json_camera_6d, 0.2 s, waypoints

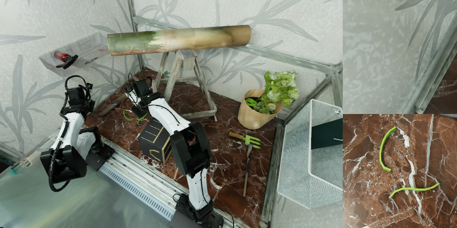R -166 -26 778, -42 9 90, 67 -64 38, 18. L -499 -72 866, -42 -24 87, 84 27 48, 22. Camera 782, 0 -62 -78
{"right": {"position": [-0.166, -0.026, 0.778], "rotation": [-0.609, -0.766, -0.205, 0.672, -0.636, 0.380], "gripper": 0.018}, "left": {"position": [-0.499, -0.072, 0.866], "rotation": [0.349, -0.932, -0.092, 0.838, 0.267, 0.477], "gripper": 0.022}}

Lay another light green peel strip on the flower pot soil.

{"right": {"position": [-0.209, -0.015, 0.821], "rotation": [-0.556, -0.806, -0.204, 0.695, -0.585, 0.417], "gripper": 0.019}, "left": {"position": [-0.499, -0.072, 0.866], "rotation": [0.350, -0.932, -0.092, 0.838, 0.267, 0.475], "gripper": 0.022}}
